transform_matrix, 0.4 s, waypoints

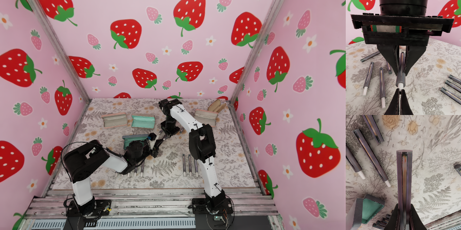R 358 -86 102, -8 8 -99, -75 -67 0, 14. L 317 -41 105, 67 -72 -18, -73 -68 1, 3. Camera -148 -78 893, 65 -3 -76, -2 -100 3
right matrix: 0.662 -0.746 -0.077 0.358 -0.741 -0.666 0.083 -0.086 -0.113 0.002 -0.994 0.102; gripper: 0.014
left matrix: 0.127 -0.732 0.669 0.317 -0.127 -0.681 -0.721 -0.041 0.984 0.007 -0.180 0.105; gripper: 0.003

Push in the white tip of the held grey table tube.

right matrix: 0.670 -0.733 -0.122 0.348 -0.721 -0.680 0.128 -0.073 -0.177 0.002 -0.984 0.103; gripper: 0.000
left matrix: 0.129 -0.734 0.667 0.302 -0.132 -0.679 -0.722 -0.023 0.983 0.006 -0.184 0.106
